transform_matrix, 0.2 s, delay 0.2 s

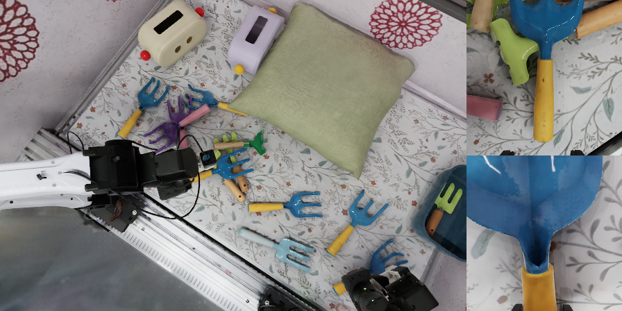R 171 -390 25, 16 -11 -98, -53 -85 1, 22. L 161 136 116, 22 -18 -96, -63 -78 0, 36. Camera 159 -10 756, 17 11 -98, 53 -85 0
right matrix: 0.832 -0.531 0.160 0.171 -0.519 -0.848 -0.109 -0.390 0.193 0.008 -0.981 0.025; gripper: 0.022
left matrix: 0.747 -0.628 0.216 0.161 -0.603 -0.778 -0.177 0.136 0.279 0.002 -0.960 0.116; gripper: 0.036

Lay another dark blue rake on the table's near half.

right matrix: 0.834 -0.528 0.162 0.170 -0.517 -0.849 -0.107 -0.390 0.194 0.006 -0.981 0.023; gripper: 0.041
left matrix: 0.730 -0.637 0.247 0.172 -0.599 -0.771 -0.216 0.124 0.328 0.010 -0.944 0.099; gripper: 0.035
